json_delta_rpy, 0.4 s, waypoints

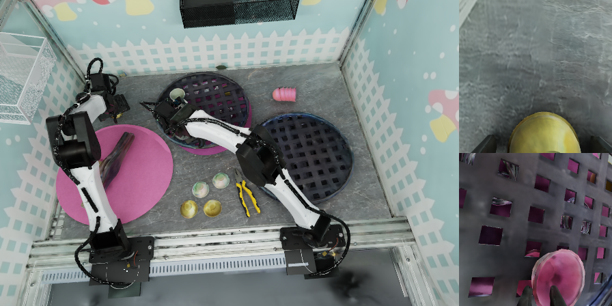R 398 35 85, 57 -23 -79, 29 -84 46, 16. L 550 402 14, 48 23 -85, 43 -90 0, 78. Camera -139 -50 899, 46 -1 -89, -6 -100 -2

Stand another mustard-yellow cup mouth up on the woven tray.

{"right": {"position": {"x": -4.8, "y": 9.3, "z": 44.0}, "rotation": {"roll": 2.4, "pitch": -1.2, "yaw": 0.6}}, "left": {"position": {"x": -3.3, "y": 0.2, "z": -4.0}, "rotation": {"roll": 0.3, "pitch": 0.7, "yaw": 0.0}, "grip": 0.85}}
